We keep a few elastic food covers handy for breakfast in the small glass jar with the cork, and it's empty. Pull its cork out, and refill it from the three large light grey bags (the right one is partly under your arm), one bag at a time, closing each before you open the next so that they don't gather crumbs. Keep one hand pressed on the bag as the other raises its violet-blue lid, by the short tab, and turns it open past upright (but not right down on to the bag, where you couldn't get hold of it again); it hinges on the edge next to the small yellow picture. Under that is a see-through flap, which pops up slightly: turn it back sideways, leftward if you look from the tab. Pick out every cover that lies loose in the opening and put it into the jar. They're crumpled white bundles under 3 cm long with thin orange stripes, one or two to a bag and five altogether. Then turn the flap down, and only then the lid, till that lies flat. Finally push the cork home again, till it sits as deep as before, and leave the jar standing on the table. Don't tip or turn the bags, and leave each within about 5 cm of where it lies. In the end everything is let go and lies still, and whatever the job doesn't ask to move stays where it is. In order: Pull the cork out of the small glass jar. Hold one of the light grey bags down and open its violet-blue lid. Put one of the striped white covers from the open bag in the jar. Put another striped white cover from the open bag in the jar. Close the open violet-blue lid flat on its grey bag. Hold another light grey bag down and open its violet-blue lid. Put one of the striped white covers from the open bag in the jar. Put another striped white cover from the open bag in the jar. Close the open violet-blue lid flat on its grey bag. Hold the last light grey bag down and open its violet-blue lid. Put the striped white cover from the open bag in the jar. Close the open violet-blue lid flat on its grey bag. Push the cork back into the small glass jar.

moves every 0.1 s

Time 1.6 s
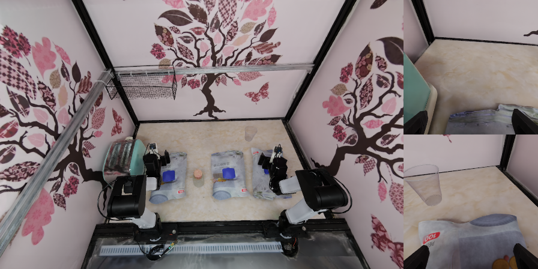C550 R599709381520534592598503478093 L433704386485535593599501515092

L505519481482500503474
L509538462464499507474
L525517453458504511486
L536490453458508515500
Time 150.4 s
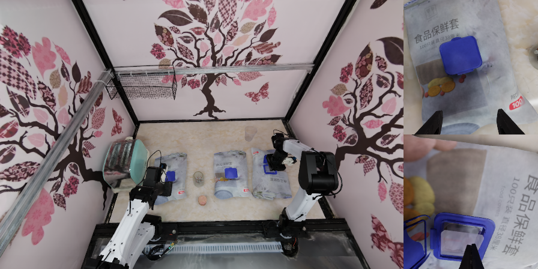C550 R600723362500600495513496401000 L450708336507587549599500485060

R502478495495500501500
R502458509498501501500
R504443525503501500500
R502452540503501500500
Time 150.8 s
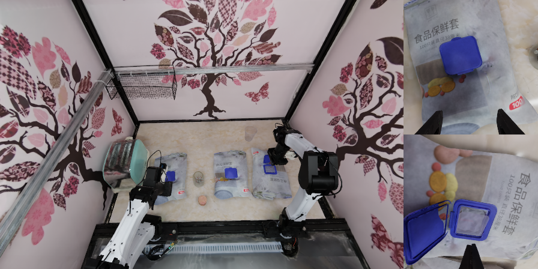C550 R600711368500600498513498401000 L450708336507587549599500485060

R499470545
R498491554499500500500
R498501560502501500500
R498513540
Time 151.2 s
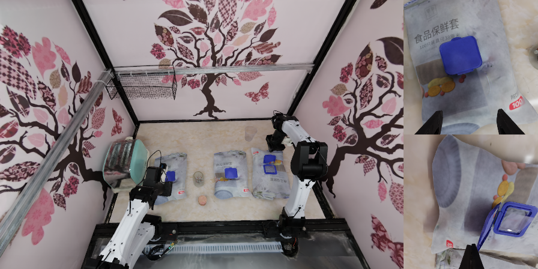C550 R601709387500600500514500401000 L450708336507587549599500485060

R497524518501501501500
R498525494498501501500
R498524486497501501500
R498514491
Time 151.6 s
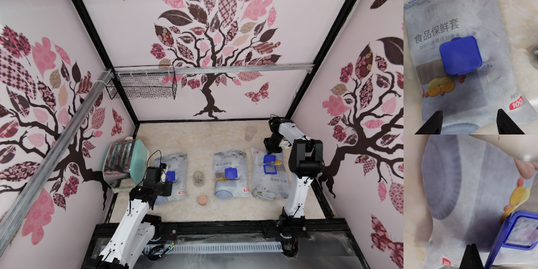C550 R601718385500600495514495401000 L450708336507587549599500485060

R498503499
R499494507504502500500
R499493506504502500500
R498493505503501500500
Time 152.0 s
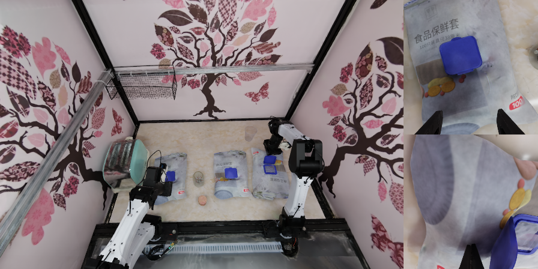C550 R601719384500600495514495401000 L450708336507587549599500485060

R499493504503501500500
R499493504503501500500
R499493503503501500500
R499493503
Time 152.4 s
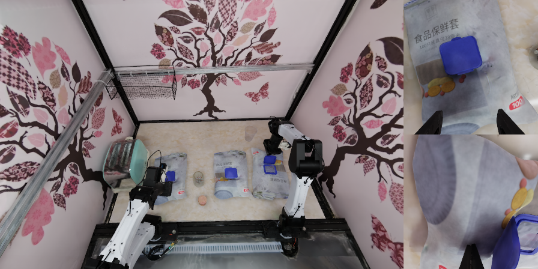C550 R600719385500600496513496401000 L450708336507587549599500485060

R499494502
R500495501
R500497501
hold
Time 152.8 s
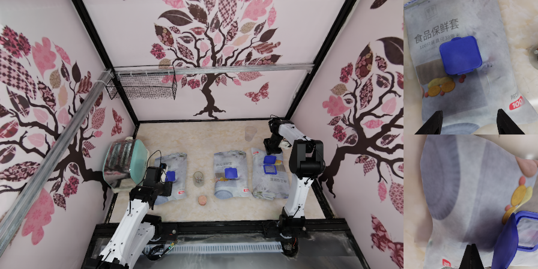C550 R600717385500600498513498401000 L450708336507587549599500485060

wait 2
R500499494
R499497488
R499494480
R499490477
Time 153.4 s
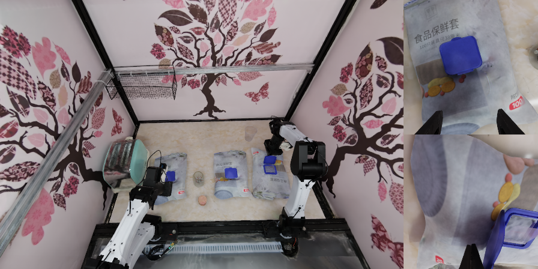C550 R600716382500600498513498401000 L450708336507587549599500485060

R498492474501500500500
R498495472
R498503470501500500500
R498508472
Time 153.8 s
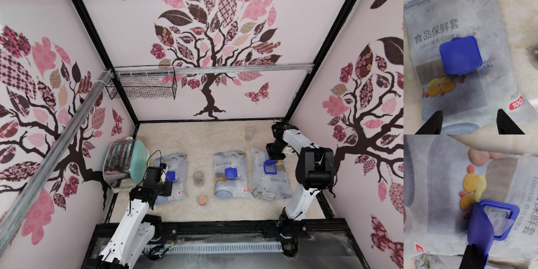C550 R599713372500600500513500401000 L450708336507587549599500485060

R498515475
R498519478
R498522484
R499523486
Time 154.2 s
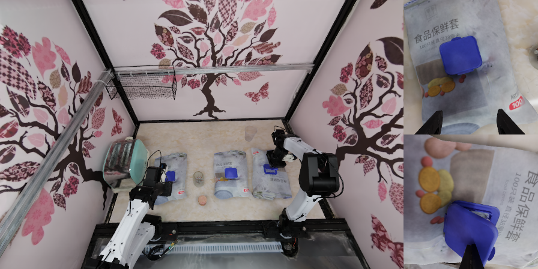C550 R599718364500600499513499401000 L450708336507587549599500485060

R499521491500500501500
R499519493
R499516496500500501500
R499514496499500501500
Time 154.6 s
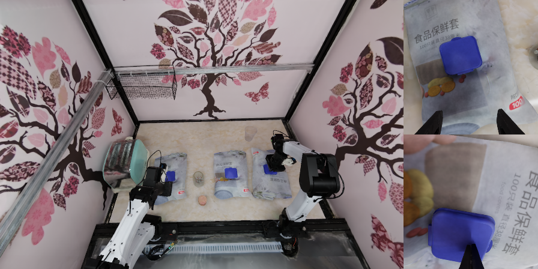C550 R599723361500600499513499401000 L450708336507587549599500485060

R499510498
R499508498
R499508498
R499508497
R499508497
R499508497
R499508496
R499507496
R499507496
R499507496
R499507496
R499507496
R499507496
R499496490495500501500 L507501493495499502506
R499485484492500501500 L514502486491497504506
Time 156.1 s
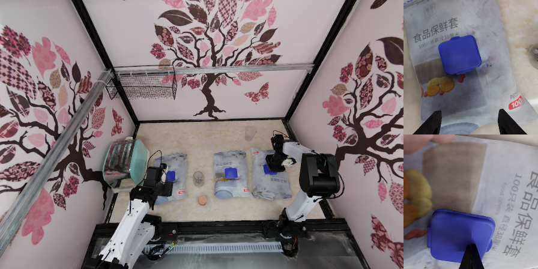C550 R599723361500600500513500401000 L450708336507587548599500485062

R499470488494500501500 L537499480485506507500
R499456492496500501500 L552494478482512509500
R500449503501500500540 L564491478481516510500
R500450507504500500540 L565492478481517510500
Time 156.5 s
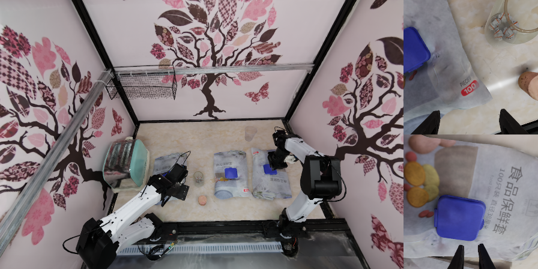C550 R599713361500600498513498401028 L472707329508596527592504461065

R500466502502500500540 L563499478481516509500
R500481496499500500540 L561506479481516507500
R500490494498500500540 L552516481483514506500
R500491496499500500525 L544523483484513505500
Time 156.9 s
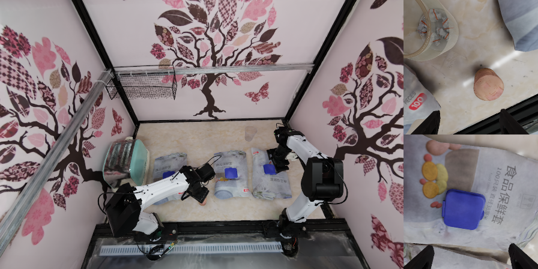C550 R599709361500600498513498401085 L493711324503600509582502443065

R500491499500500500509 L525524486488508505500
R500491499 L513521489492505504500
R500491501 L504511493496503502500
R500493501 L501504495497502501500
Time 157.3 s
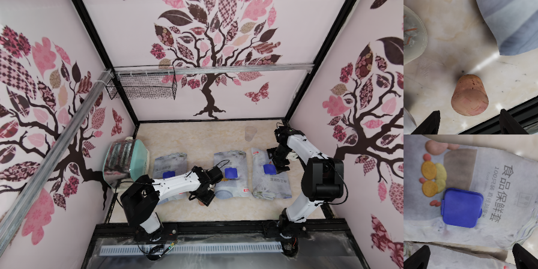C550 R599708361500600498513498401091 L498717322500600501579500439065

R500496501 L498502496498502501500
L497502495498502502500
L496502495498502503500
L495502495498501503500
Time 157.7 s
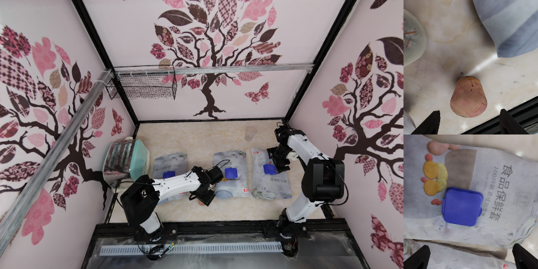C550 R598707361500600498513498401091 L499717322501600502579500439065

L495502495498501503500
L495502496498501503500
L496502497
L497501498
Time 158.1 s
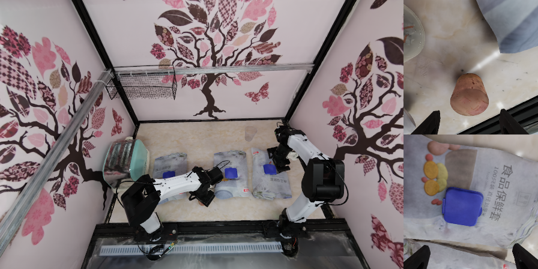C550 R598707361500600498513498401091 L498717321499600500579501438065

hold
hold
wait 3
L505508502501500498500
L508517505502500497500
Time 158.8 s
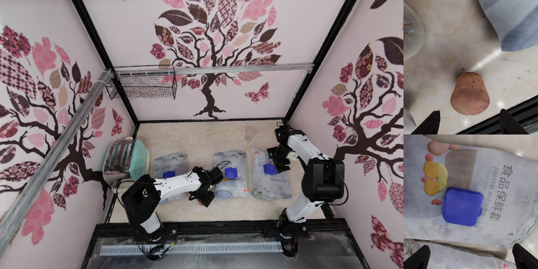C550 R598707361500600498513498401091 L498718321499600500578501438065

L505524503501500498500
L501527500500500500500
L501518501
L503509502
